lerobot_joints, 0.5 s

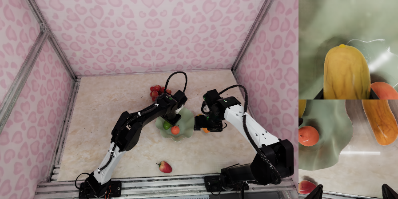R joints 14 80 64 -69 -9 18, 235 -218 130, 5 17 -98, -5 -98 -17, 78. L joints -49 135 116 -59 0 -3, 337 -74 45, 13 -14 -98, -71 -71 0, 48. Camera -136 47 949, 57 0 -82, -4 -100 -3
{"right_j1.pos": 14.5, "right_j2.pos": 79.7, "right_j3.pos": 64.1, "right_j4.pos": -68.8, "right_j5.pos": -8.7, "right_j6.pos": 17.9, "right_grip.pos": 83, "left_j1.pos": -48.7, "left_j2.pos": 134.5, "left_j3.pos": 115.6, "left_j4.pos": -59.1, "left_j5.pos": -0.3, "left_j6.pos": -3.3, "left_grip.pos": 52}

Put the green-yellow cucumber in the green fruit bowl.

{"right_j1.pos": 14.5, "right_j2.pos": 79.7, "right_j3.pos": 64.1, "right_j4.pos": -68.8, "right_j5.pos": -8.7, "right_j6.pos": 17.9, "right_grip.pos": 84, "left_j1.pos": -48.9, "left_j2.pos": 134.8, "left_j3.pos": 115.3, "left_j4.pos": -58.1, "left_j5.pos": -0.6, "left_j6.pos": -3.7, "left_grip.pos": 46}
